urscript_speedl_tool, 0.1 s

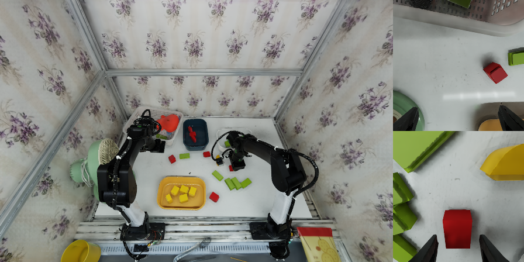R 231 851 449, 0 100 0, -12 0 99, 47. L -227 749 489, 1 97 26, 100 0 -4, 89. Camera 889, 1 77 64, 100 -1 0

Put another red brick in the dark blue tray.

speedl(in_tool([-0.002, -0.003, 0.020, 0.00, 0.00, 0.00]), a=5) # right
rq_move(119) # right
speedl(in_tool([0.000, 0.000, 0.000, 0.00, 0.00, 0.00]), a=5) # left
rq_move(0) # left
